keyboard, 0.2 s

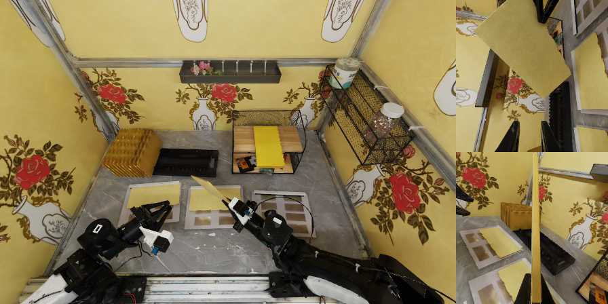R -8 609 292, -76 1 65, 63 -24 74, 4. L -198 592 267, 70 12 70, 5 97 -22, 21. Camera 799, 0 77 64, 100 1 0

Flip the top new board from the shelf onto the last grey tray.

R> k18 j15 x4 L> a1 f3 s2 k4
